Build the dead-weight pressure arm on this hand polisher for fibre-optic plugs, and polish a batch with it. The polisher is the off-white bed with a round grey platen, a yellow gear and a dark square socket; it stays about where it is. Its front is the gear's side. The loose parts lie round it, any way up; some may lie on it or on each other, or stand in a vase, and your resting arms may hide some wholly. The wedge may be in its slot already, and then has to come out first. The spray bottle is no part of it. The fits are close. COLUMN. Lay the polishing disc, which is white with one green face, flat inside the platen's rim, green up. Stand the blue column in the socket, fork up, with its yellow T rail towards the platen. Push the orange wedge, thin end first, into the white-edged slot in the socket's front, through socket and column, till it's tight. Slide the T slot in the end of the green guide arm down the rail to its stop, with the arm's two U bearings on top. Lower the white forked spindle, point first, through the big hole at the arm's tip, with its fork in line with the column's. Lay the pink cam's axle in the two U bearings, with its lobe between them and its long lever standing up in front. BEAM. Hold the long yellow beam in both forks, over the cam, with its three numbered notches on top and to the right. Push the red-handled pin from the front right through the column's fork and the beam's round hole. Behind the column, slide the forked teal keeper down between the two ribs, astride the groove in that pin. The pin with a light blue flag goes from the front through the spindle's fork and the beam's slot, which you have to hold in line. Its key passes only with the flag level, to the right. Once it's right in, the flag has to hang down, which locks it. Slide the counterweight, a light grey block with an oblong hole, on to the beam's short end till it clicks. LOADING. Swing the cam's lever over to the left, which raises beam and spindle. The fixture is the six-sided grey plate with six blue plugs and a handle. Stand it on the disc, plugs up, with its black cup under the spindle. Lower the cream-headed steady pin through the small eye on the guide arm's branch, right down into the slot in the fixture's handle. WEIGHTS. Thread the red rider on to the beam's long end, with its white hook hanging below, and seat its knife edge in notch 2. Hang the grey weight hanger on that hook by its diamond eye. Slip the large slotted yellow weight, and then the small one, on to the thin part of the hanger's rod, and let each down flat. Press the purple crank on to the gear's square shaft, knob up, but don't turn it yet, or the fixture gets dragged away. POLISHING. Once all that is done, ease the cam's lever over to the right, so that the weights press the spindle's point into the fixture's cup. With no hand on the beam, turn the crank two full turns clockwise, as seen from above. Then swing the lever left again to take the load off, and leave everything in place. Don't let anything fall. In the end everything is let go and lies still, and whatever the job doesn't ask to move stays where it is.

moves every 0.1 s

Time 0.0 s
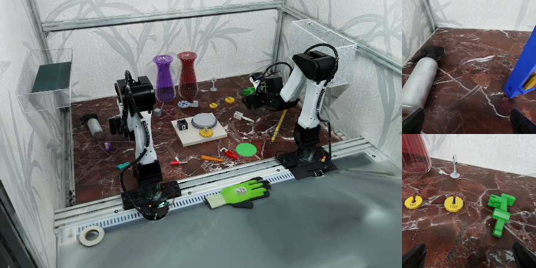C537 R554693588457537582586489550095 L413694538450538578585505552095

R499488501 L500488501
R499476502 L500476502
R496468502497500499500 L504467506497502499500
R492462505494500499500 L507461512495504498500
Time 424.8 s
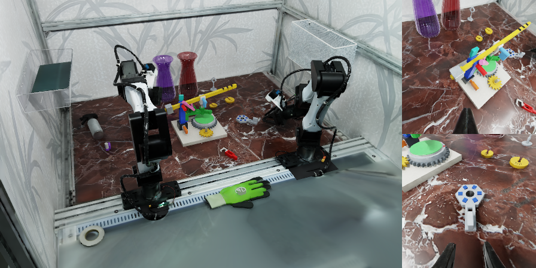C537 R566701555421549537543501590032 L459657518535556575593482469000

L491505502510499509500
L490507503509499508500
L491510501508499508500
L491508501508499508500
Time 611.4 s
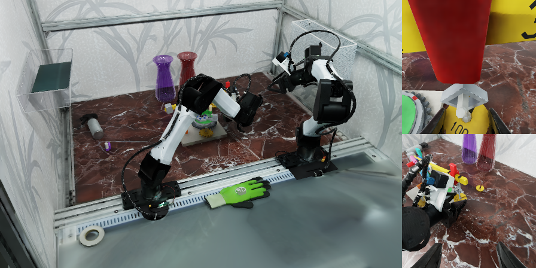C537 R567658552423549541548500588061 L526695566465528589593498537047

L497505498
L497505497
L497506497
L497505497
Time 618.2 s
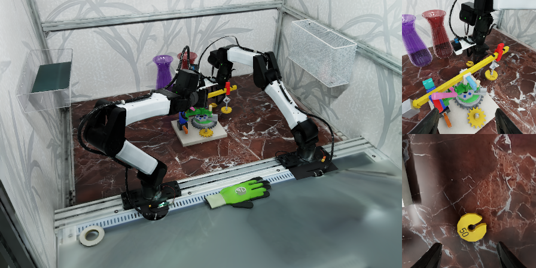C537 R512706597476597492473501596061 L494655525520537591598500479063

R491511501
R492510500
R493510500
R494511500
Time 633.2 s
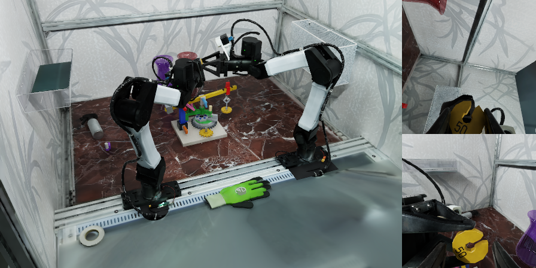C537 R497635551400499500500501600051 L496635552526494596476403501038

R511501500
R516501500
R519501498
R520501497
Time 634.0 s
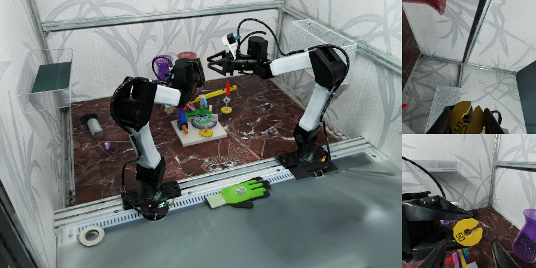C537 R503634552400499500500500600051 L496635552526494596477403501038

R515504498
R515504497
R511504497
R508504497
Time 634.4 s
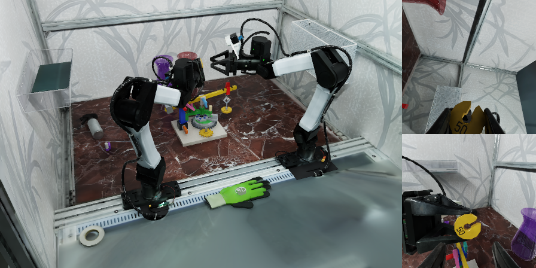C537 R506634552400498500500499600051 L496635552526494596477403501038

R506504497
R506505498
R506504498
R506504498
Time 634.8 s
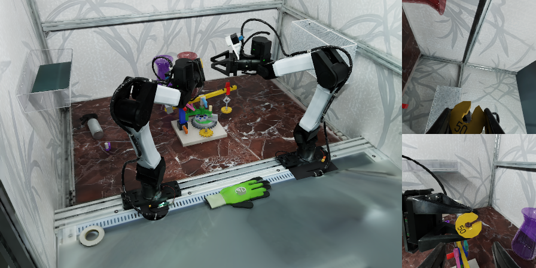C537 R506634552400498500500500600051 L496635552526494596477403501038

R504503498
R502502499
R501503500
R500503500
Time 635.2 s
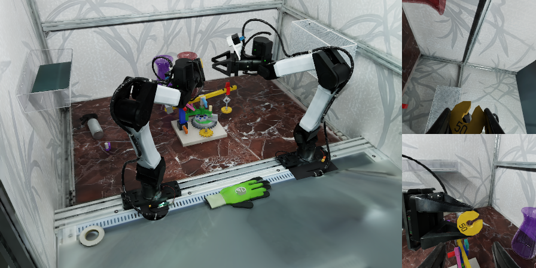C537 R507634551400498500500500600051 L496635552526494596477403501038

R500503500
hold
hold
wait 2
R511504509500504496500 L500505500498498504490
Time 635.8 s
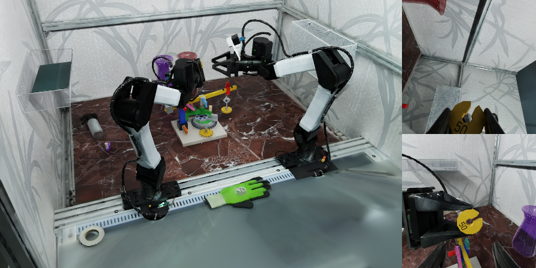C537 R508635551400499500500501600051 L496635552526495596477403501038

R521509517501507493500 L500510502496497509490
R532514522501510490500 L499516502494495513490
R535517521502510489500 L499520503492494516490
R533521517502509488500 L499520503491494517490
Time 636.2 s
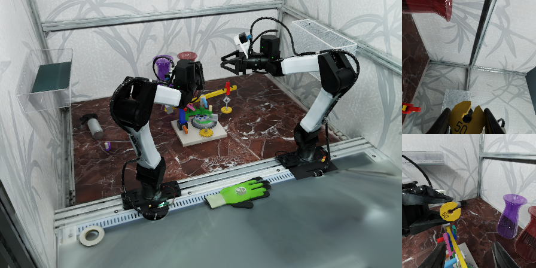C537 R518637559401507513513500599051 L496640552523501597487401504038

R534524513501508487500 L501519503491494518490
R536526510500508487500 L504518504492494518490
R536525508499507487500 L507516505492495518490
R537525504499507487500 L509519506492495519490
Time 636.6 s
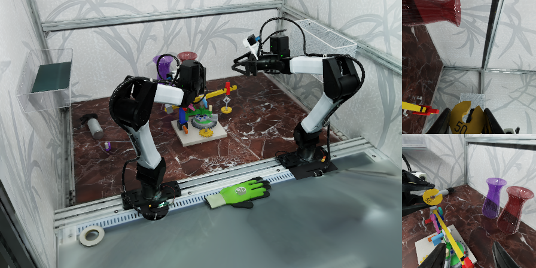C537 R529641563404516523523498597051 L497643551519509598500400509038

R538525501498506487500 L510522506491495520490
R537524499498506488500 L511523505492495520490
R538524494497505488500 L512523503492496520490
R538526490495505488500 L512521503493496521490
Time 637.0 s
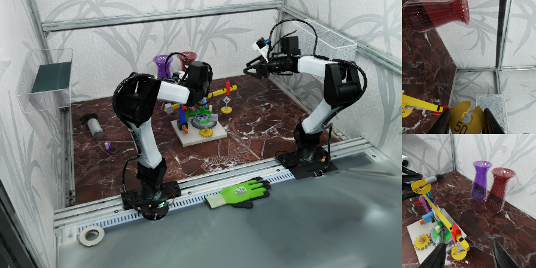C537 R544647565410529534535497594051 L502649551515519597519403516038

R537525488495504488500 L511519502493496521490
R536525482494504489500 L512519502494496521490
R535525478493503490500 L513519501494497522490
R532523476493503491500 L513519500494497521490
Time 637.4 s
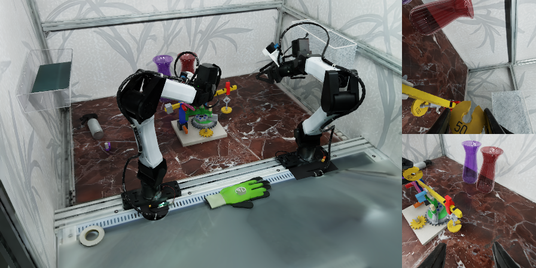C537 R555652563417538541543497590051 L507653551511524596533408519038

R530523472492502492500 L513519499494497522490
R528523468491502492500 L513519498494497523490
R524521468491501494500 L512518498495497522490
R512515475493499496500 L513520497495497525490
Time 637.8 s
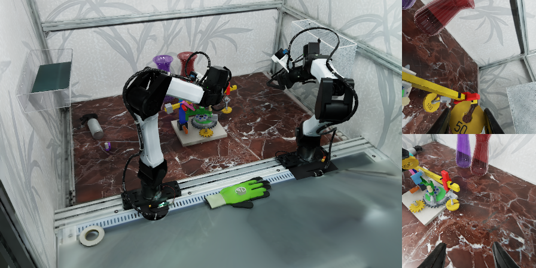C537 R567657556425548545551498586051 L514658549506529595551417522038

R502511482495496499500 L514522495495497527490
R497507489496495500500 L516523494495497530490
R496504493498496501500 L515524494495497531490
R497502495499497501500 L512523495496496532490
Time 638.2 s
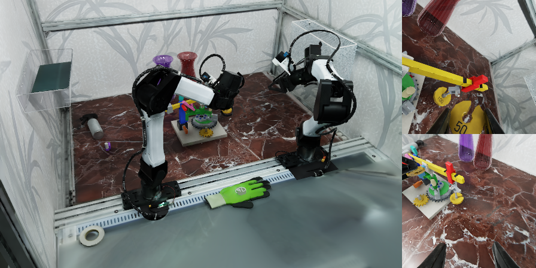C537 R568659553425551543550500587051 L520663547501532595567430523038

R497501497499497501500 L509523495496496533490
R497500497499497501500 L507524497497495534490
R498500498 L505525498497495534490
R498498499 L501527502497493534490
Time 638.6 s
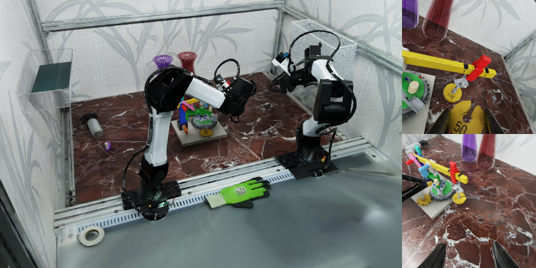C537 R567659552424550541548500588051 L526670545491533594585453525038

R499498500 L497528505497492533490
R500498501 L491531511497490533490
L486533514496488533490
L486525511497490526490
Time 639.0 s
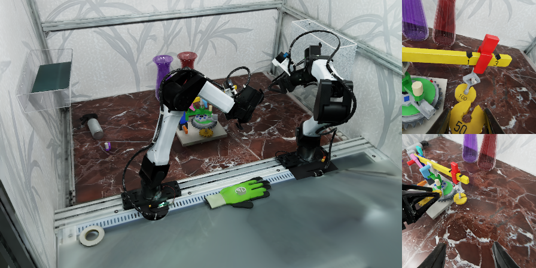C537 R567659552424550541547500588051 L527678547479531593592475529038

R500498501 L487521513497491522490
R500498501 L487517515498492518490
R500498501 L488517518498492517490
R500498501 L489519516498493516490
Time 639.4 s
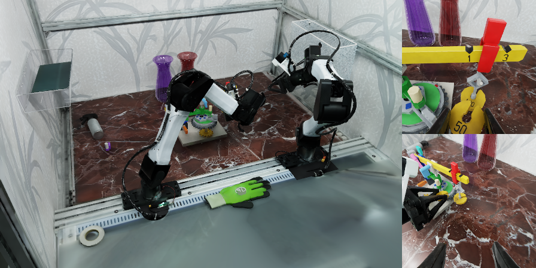C537 R567659552424550541547501588051 L525684552469529591593490535038

R500498501 L491515511498494513490
L493510509499495510490
L494506509500496507490
L494506509500496506490
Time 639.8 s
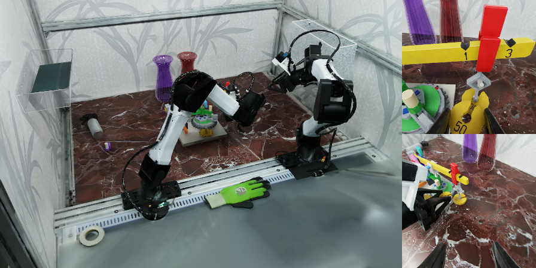C537 R567658552424550541547500588051 L525686554467527590593494536038

L494508510499496506490
L495509510499497506490
L495510510499497506490
L496510509499497506490
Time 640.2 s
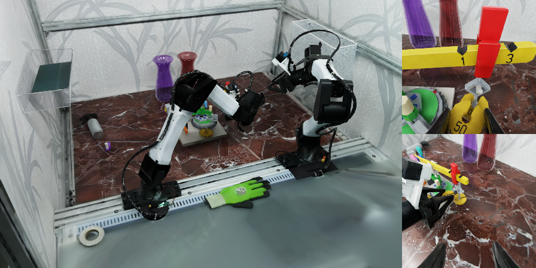C537 R567658552424550541547500588051 L525686557466527590593495536038

L496511510498497505490
L496510508498497505490
L496509505498497505490
L496509503498498505490
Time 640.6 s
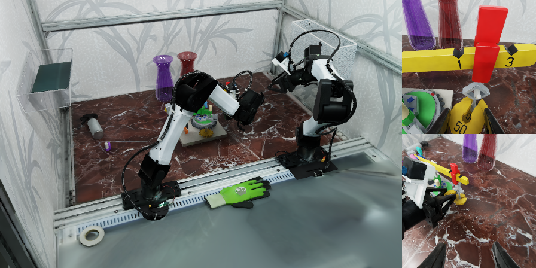C537 R567658552424550541547500588051 L525686558466526590593495537038

L496510503498498505490
L496510502498498505490
L496511502498498505490
L496509502498498505490
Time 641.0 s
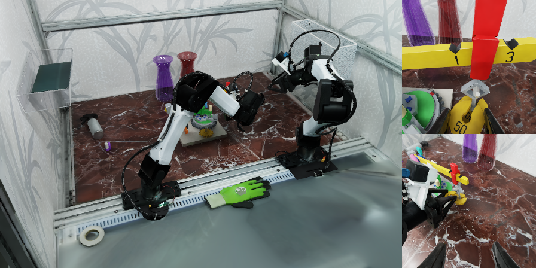C537 R567658552424550541547500588051 L525688559465526590593497537038

L496505501498498504490
L496500500499498503490
L497498500
L498500499
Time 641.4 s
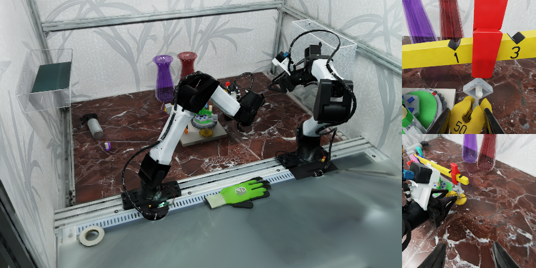C537 R567658552424550541547500588051 L524688559463526589592500538038

hold
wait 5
L501500502
L501501503500501500490
L501502504499501501490
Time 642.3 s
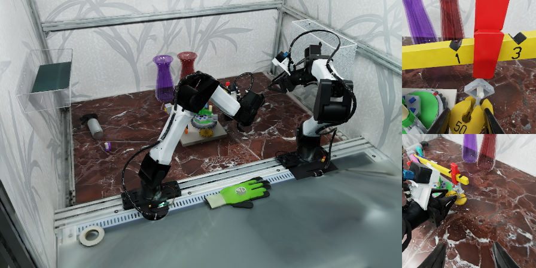C537 R567658552424550541547500588051 L524688559462526589592501539038

L501503504
L502503505
L503502505
L503501505
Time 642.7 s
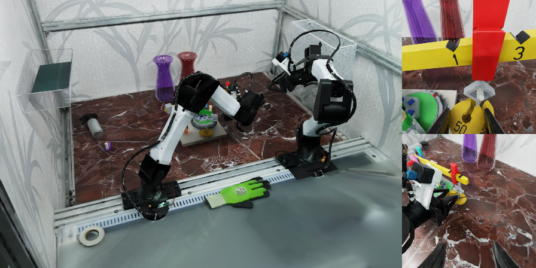C537 R567658552424550541547500588051 L524689560462526589592501539038

L503501505
L503501505
L503502505
L503502506
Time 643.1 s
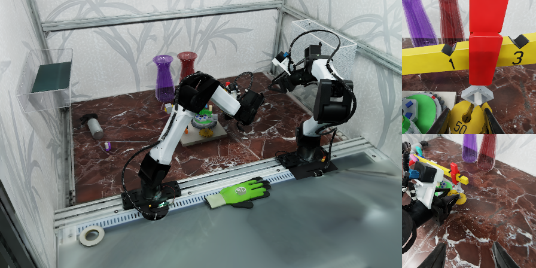C537 R567658552424550541547500588051 L524689561461526589592502539038

L504502507
L504502507
L505501507
L504501507
